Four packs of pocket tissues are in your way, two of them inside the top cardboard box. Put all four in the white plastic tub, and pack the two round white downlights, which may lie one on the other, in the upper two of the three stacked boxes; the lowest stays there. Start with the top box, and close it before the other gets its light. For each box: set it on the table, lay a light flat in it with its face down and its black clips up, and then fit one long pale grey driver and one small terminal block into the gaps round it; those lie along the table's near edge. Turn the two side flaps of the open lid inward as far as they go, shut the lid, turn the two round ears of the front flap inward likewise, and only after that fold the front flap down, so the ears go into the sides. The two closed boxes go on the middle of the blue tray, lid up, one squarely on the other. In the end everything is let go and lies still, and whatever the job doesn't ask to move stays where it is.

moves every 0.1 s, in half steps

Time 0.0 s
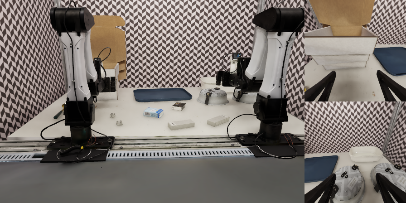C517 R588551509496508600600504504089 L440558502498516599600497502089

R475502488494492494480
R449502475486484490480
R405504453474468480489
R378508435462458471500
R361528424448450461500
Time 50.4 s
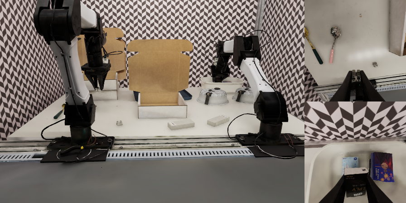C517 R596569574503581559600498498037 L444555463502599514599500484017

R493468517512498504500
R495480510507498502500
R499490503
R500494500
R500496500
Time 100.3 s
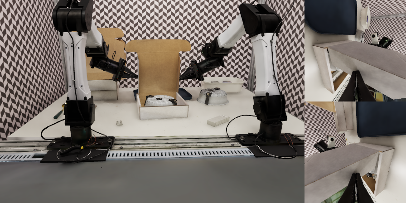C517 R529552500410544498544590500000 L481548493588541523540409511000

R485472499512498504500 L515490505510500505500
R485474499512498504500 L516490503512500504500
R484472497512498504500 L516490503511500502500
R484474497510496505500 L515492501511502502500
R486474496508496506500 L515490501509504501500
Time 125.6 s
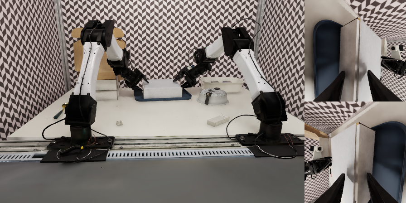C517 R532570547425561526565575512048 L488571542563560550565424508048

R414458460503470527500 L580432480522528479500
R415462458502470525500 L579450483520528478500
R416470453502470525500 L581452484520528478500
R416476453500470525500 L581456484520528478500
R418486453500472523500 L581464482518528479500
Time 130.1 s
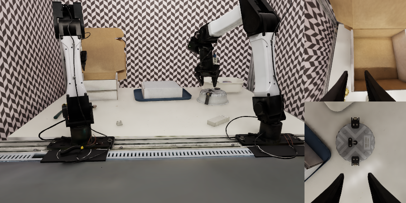C517 R566561504521593530583499444053 L404547532495582557599498512036

R502494499 L484512503499496504500
L485512501
L490506501
L491502499
L496500499
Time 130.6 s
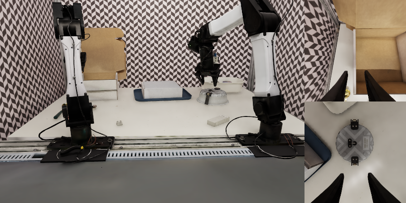C517 R566560504522593531583499444053 L403549532493582557599500513036

hold
hold
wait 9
R496530501 L496524512
R494558502 L490548527
R495584504 L490566537
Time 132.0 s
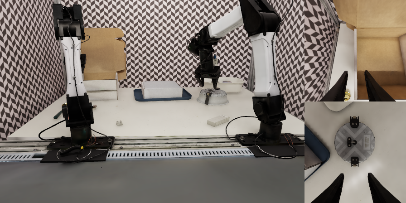C517 R566564504522593530583499444053 L401553534493583556599500514036

R495596510 L490570539
R498578520 L493548534
R501556527 L494526532505500502500
R500526525 L496504525508500504500
R500514519 L498494518506500504500
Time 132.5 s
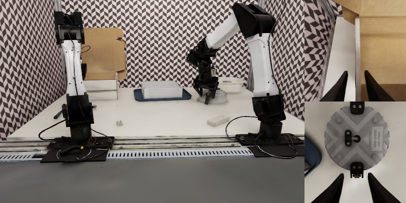C517 R565575505521593531583500444053 L400564538493584554599499514036

R503512509 L501488515505500502500
R506514504 L502490512
R507514502 L501490510
R509514501 L501490510
R508512499 L501488510
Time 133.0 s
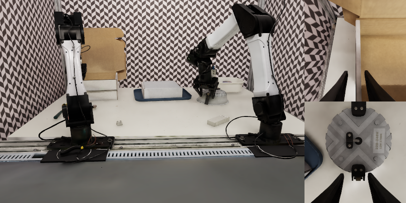C517 R566576506521593531583500444053 L400564538493583555599500514035

R504508499 L501490508
R499504498 L498490507
L499494503
L499496503
hold
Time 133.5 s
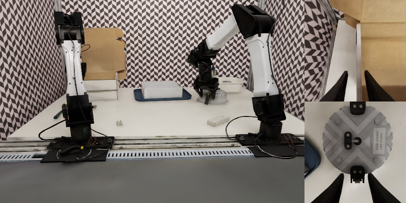C517 R566577506521593531583500444053 L399562539492583556599500514035

hold
hold
hold
hold
R500502500499502498460 L502502499500500500464
R502500499499502498460 L501502497500500500464
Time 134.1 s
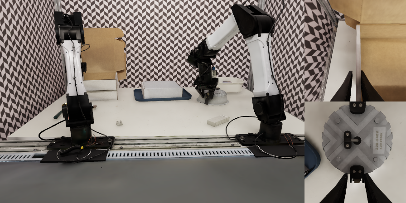C517 R566577506521593530583500444030 L399562539492582556599500514012

R502500499500502500464 L499502498500500500485
R503498501500502500477 L499502498500500500492
R502498499500502500476 L501502497500500500492
R500498500500500500476 L502502499500500500492
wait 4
R500474500 L501478485
R500448500 L503456471
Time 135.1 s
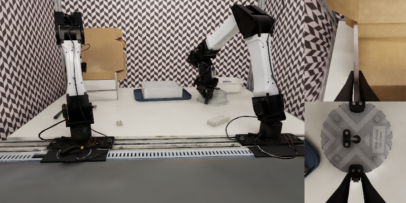C517 R566576506521593529583499444024 L399562539492582556599500514008

R504410492500496500490 L524428447
R505378483504492501490 L546400425
R515376452507476502490 L581400410504504501492
R527386421510462503490 L606404414513504500492
R535412394507452502490 L626428418515504499492
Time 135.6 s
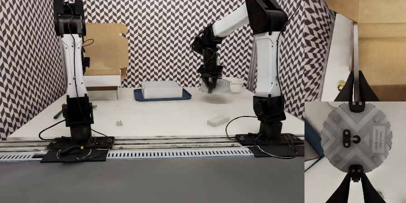C517 R569560498518593532588500453024 L411554523492585553599501513008

R538438385502446499490 L628442430516504498492
R531456402501448497490 L617446436519500500492
R525462419502450499490 L612446438519496500492
R515470446504460501490 L612448438521496499492
R508476463504470501490 L612452438520494497492
